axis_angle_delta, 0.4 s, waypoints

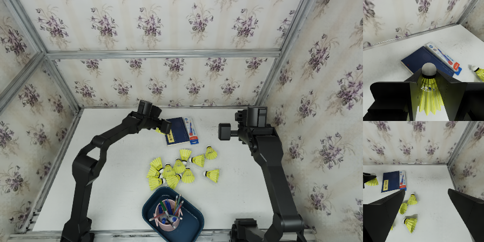R 346 -308 295, 76 -2 -64, -2 -100 1, 86. L 530 13 107, 54 -53 -66, -57 -80 19, 21. Camera -113 -68 889, 64 -2 -77, -1 -100 1

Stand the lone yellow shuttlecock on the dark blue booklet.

right position: 0.0 0.0 0.0
left position: 0.8 -0.4 -0.2; rotation: -0.43 -0.90 0.02 6.8; gripper: 1.0
